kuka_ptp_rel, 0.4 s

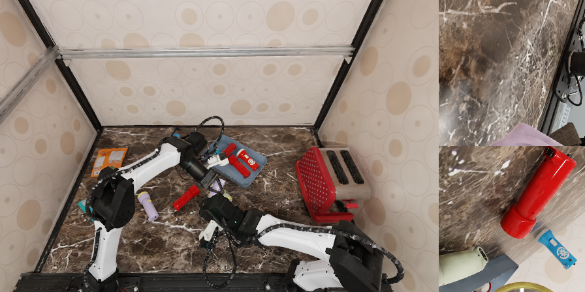R joints 60 76 40 -8 18 -112, 233 -24 119, 62 43 -66, 8 79 60, 66. L joints -36 122 105 -64 51 9, 284 -58 146, -37 -69 -62, -58 -36 74, 36. Camera -125 -51 885, 64 -1 -77, -2 -100 0

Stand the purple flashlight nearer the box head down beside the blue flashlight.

R: PTP_REL {A1 1.85, A2 -10.94, A3 -3.77, A4 -7.38, A5 0.34, A6 0.23}
R: GRIP(66.6)
L: PTP_REL {A1 -0.06, A2 -0.24, A3 -0.46, A4 0.45, A5 0.11, A6 -0.17}
L: GRIP(23.3)
